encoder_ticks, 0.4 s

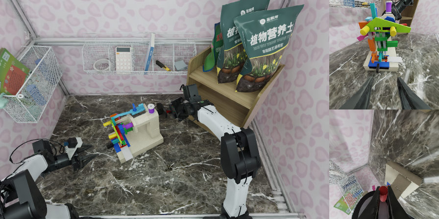R joints 18 109 88 -25 -24 81, 468 -77 165, 47 59 -66, -59 -34 -73, 16. L joints 29 80 37 -35 71 78, 272 270 130, 51 -80 -30, -84 -54 -1, 49. Camera -122 -55 879, 64 0 -77, -1 -100 -1
2253,3289,3051,1767,1771,2969,16,2376,2954,2473,1652,2861,2930,49

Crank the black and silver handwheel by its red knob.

2263,3325,3126,1781,1793,2983,9,2376,2954,2473,1652,2861,2930,50
